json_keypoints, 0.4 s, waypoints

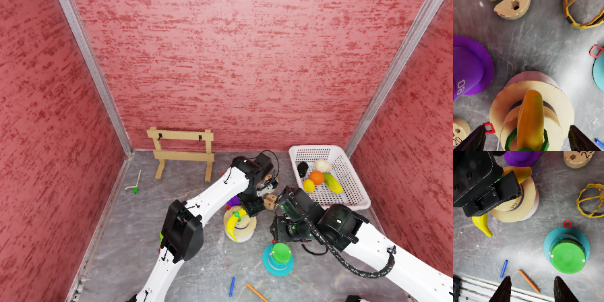R 214 -95 222, 37 27 -89, 10 -96 -25, 35. L 343 -20 140, 9 -12 -99, -88 -47 -2, 71. Camera -97 72 888, 69 0 -72, 1 -100 2
{"right": {"points": [169.9, -128.4, 328.3, 211.0, -69.1, 228.6, 216.6, -121.7, 214.6]}, "left": {"points": [331.7, -5.1, 258.1, 303.0, -41.3, 138.4, 382.8, 1.7, 140.6]}}

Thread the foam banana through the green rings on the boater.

{"right": {"points": [169.9, -128.4, 328.3, 210.9, -68.4, 228.7, 216.7, -122.4, 214.4]}, "left": {"points": [336.8, -15.2, 249.0, 307.0, -53.0, 130.7, 385.9, -14.7, 131.1]}}
